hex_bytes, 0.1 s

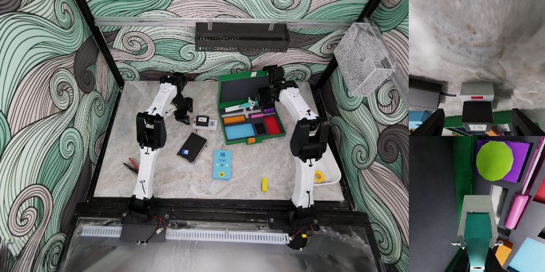R 256 843 687, -24 87 43, 21 48 -85, 16. L -86 893 635, 33 94 -6, 16 1 99, 73. Camera 956, -1 86 51, 100 1 0

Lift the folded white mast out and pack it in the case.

8067FE81F800800800FFF8097FE80F80A8017FC318
